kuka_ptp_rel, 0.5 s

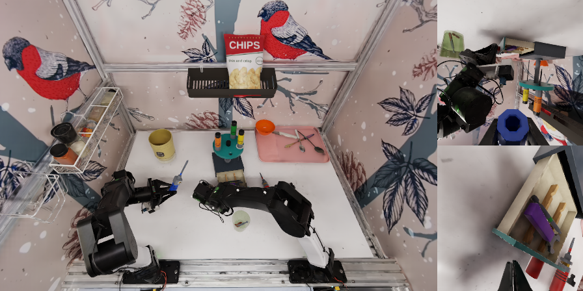R joints 63 124 89 -50 35 7, 288 20 33, 54 -22 -81, 63 -54 56, 0. L joints 23 80 46 -55 71 -95, 260 242 156, 36 -87 -35, 91 41 -8, 26. Camera -131 57 885, 65 0 -76, 0 -100 0

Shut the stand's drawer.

R: PTP_REL {A1 0.00, A2 0.00, A3 0.00, A4 0.00, A5 0.00, A6 0.10}
L: PTP_REL {A1 -0.05, A2 0.14, A3 0.15, A4 0.00, A5 -0.05, A6 -0.10}
L: GRIP(0.0)
